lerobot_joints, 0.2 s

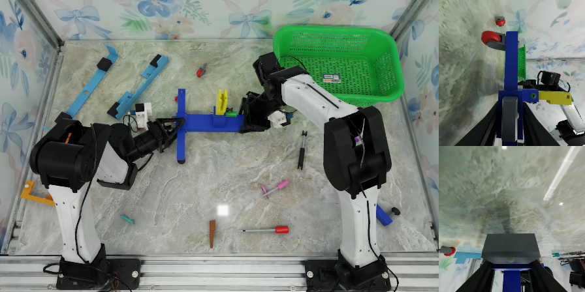R joints 22 130 100 -50 -27 112, 411 -58 45, -2 48 -87, -100 -4 1, 46. L joints -9 128 36 83 45 -77, 400 122 60, 58 -81 -11, -1 -15 99, 35. Camera -2 0 844, 39 1 -92, 0 -100 -1
{"right_j1.pos": 22.1, "right_j2.pos": 129.6, "right_j3.pos": 100.4, "right_j4.pos": -49.8, "right_j5.pos": -27.1, "right_j6.pos": 112.4, "right_grip.pos": 50, "left_j1.pos": -8.8, "left_j2.pos": 128.2, "left_j3.pos": 35.7, "left_j4.pos": 83.0, "left_j5.pos": 45.0, "left_j6.pos": -76.9, "left_grip.pos": 38}

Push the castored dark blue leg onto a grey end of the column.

{"right_j1.pos": 21.9, "right_j2.pos": 129.7, "right_j3.pos": 100.7, "right_j4.pos": -50.1, "right_j5.pos": -26.6, "right_j6.pos": 112.9, "right_grip.pos": 0, "left_j1.pos": -8.8, "left_j2.pos": 128.1, "left_j3.pos": 35.9, "left_j4.pos": 82.5, "left_j5.pos": 45.1, "left_j6.pos": -78.0, "left_grip.pos": 47}
